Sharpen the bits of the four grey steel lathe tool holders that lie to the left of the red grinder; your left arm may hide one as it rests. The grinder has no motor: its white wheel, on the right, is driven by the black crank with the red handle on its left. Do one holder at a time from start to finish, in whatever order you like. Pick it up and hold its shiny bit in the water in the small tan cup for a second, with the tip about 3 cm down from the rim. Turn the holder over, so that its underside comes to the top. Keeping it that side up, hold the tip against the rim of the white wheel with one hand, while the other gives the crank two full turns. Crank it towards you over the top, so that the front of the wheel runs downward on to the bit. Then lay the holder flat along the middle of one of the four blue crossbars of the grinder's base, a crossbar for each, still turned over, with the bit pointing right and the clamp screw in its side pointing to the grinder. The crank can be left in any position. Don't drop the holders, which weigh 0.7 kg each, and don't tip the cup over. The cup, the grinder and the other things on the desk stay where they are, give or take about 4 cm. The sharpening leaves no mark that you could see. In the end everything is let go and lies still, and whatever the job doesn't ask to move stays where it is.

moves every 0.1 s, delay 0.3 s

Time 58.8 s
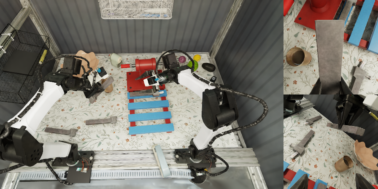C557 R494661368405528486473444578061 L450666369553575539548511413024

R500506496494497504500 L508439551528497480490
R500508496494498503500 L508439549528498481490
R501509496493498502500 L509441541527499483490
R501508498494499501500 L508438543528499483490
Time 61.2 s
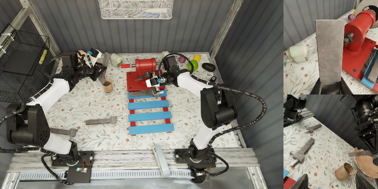C557 R494661366404519482474445579061 L450659400563540566571505429024

L502440512526501495490
L502438512526501496490
L502440511526501496490
L502442510525501497490
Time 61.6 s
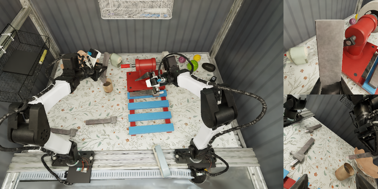C557 R494661366404519482474445579061 L451660401564536568572503431024

L501445509523501497490
L500450508521500498490
L500455507519500498490
L500459506517500499490
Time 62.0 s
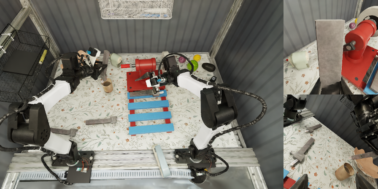C557 R494661366404519482474445579061 L451657402565532569572505431024

L500465506514500499490
L500475505511500499490
L499486504507499500490
L499497503503499500490
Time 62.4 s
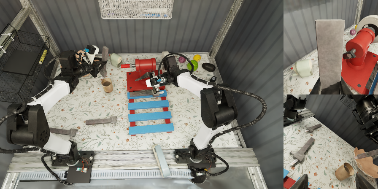C557 R494661366404519482474445579061 L451650403566524572572510431024

L499502502
L499503502
L499503501
L499506501
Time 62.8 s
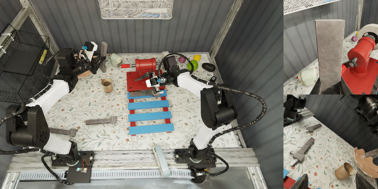C557 R494661366404519482474445579061 L451644404566517573571515432024

L499509502
L499518502
L499528502
L499542501
L498554502496499501490
L498559503495499501490
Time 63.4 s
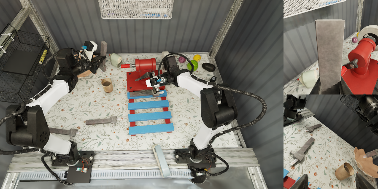C557 R494661366404519482474444579061 L451643404566515573572517432024

L498560504495499501490
L498546503496499501490
L498538502
L498532502
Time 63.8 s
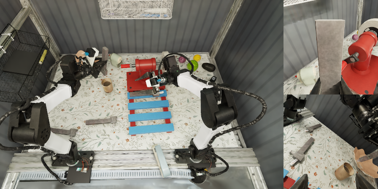C557 R494661367404519482474444579061 L451653403566515573572517432024

L498533501
L498536500497499501490
L499537499496499501490
L498535499496499501490
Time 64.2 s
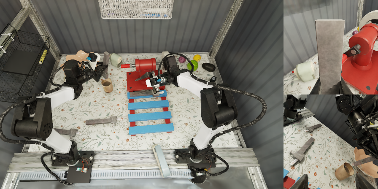C557 R494661366404519482474444579061 L451660404566515574572517432024

L498533499496499501490
L498532499496499501490
L498531498495499501490
L498531498495499501490
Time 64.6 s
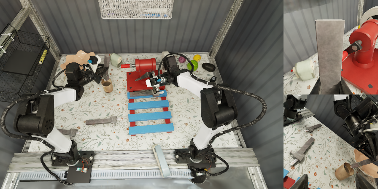C557 R494661366404519482474444579061 L451664405566514574572517432024

L498531497495499501490
L498530497495499501490
L498529497494499501490
L498527497494499501490
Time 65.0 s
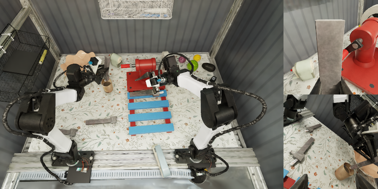C557 R494661366404519482474444579061 L451666405566513574572518433024

L498526497494499501490
L498526497494499501490
L498527497494499501490
L498525497494499501490
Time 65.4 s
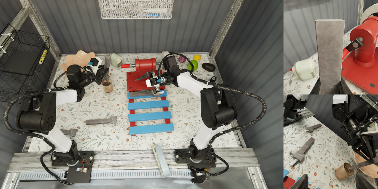C557 R494661366404519482474444579061 L451667405566513574572518433024

L498517498495499501490
L499506500
hold
hold
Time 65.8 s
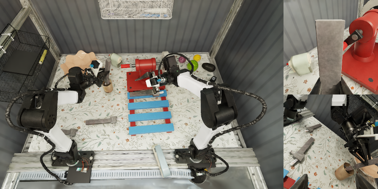C557 R494661366404519482474444579062 L451673404566517573572515432024

hold
L501498500
hold
hold
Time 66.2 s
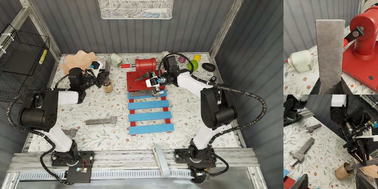C557 R494661367404519482474444579062 L451674404565518574572515433024

L500498500
L500498500
L501497500
L500496501
L500496501
L500495501
L500495501
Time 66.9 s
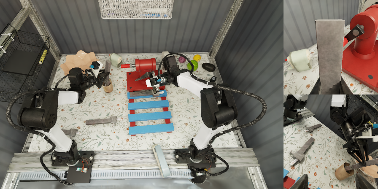C557 R494661367404519482474444579062 L451674404565519574572514432024

L501495501
L501491501
L500487501
L500475500
L500464499
R498500500 L501453499
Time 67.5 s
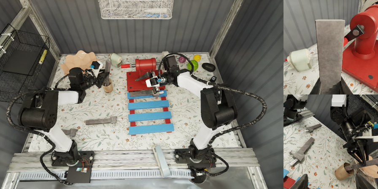C557 R494661367404519482474444579062 L451674404565519573572514432024

R497500501 L501448499
R497500502 L500462499
R493500504 L501470496499500500490
R488500507 L501478495497501500490
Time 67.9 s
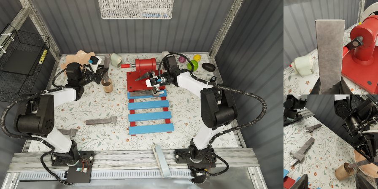C557 R494661367404519482474444579062 L451664405565518574572515433024

R483501510 L504486487500506501490
R479502511 L508487481505510501490
R478501511 L513492468511516502490
R478500512499500500500 L518499458515520502490
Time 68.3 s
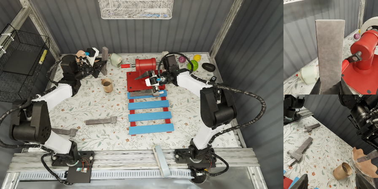C557 R493661368403519482475444579062 L451653405565516574572517433024

R478500512 L521507451518523502490
R478500512 L523510449519524502490
R483500508 L517504462516518501490
R484500508 L516500463517517501490
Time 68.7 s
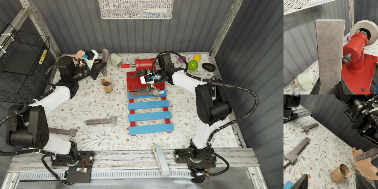C557 R487661372404519482474444579062 L453650397574511567563524426024

R484499508 L516497463518517501490
R484500508 L515501464516516501490
R485501506 L515505466513515502490
R487501505 L512508470510513502490
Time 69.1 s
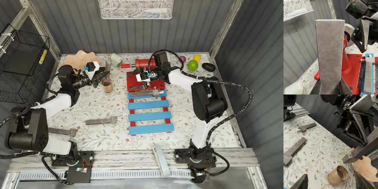C557 R483661375403519482474444579062 L458652386584503554549535420024

R488501505 L510510474508511502490
R489500504 L509511478506509501490
R490501503 L508513481504507501490
R491501502 L507514486501505501490
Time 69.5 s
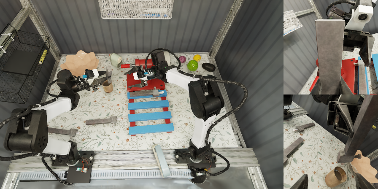C557 R479661377404519482474444579062 L460650378591497541538547420024

R491501502 L506516488500505501490
R491501502 L506518489499504501490
R491501502 L506520489498504501490
R492501502 L505522490497504501490
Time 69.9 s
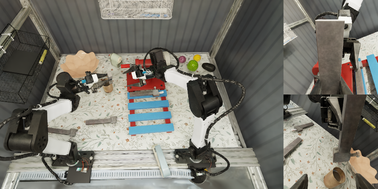C557 R478661378403519482474445579062 L462649373594494533531555422024

R493501501 L504522494495502501490
R494501500 L503522497493501500490
R494501500 L503524500491499500490
R494500500 L502525502490498500490
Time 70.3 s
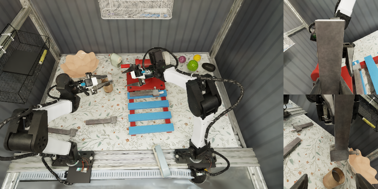C557 R477661378403519482474445579062 L463648369596492527526561425024

R494501500 L502526503488498500490
R495500500 L502526504488498500490
R497500500 L502523505489498500490
L500516505491497500490
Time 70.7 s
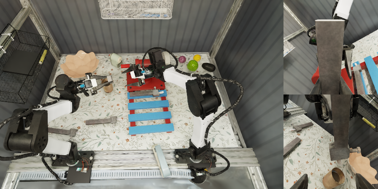C557 R476661379403519482474445579062 L463647368596492525524564427024

L499508505495497500490
L499503503497498500490
hold
hold
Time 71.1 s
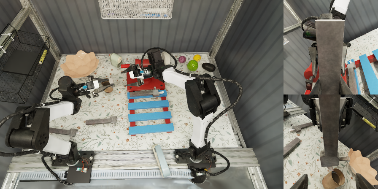C557 R475661379403519482474445579062 L464653368596494526525558422024

hold
L500498498
L500498498
L500498498
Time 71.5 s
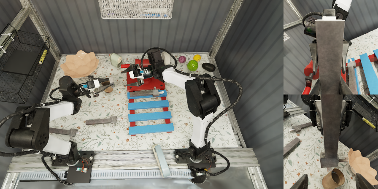C557 R475661379403519482474445579062 L464654369596495528526555421024

R498500499500499501500 L500498498
R494500498 L500498498
R486501495 L500498498
R479501492 L501498498
R483501494 L501498498
R484501496499501501500 L500498499
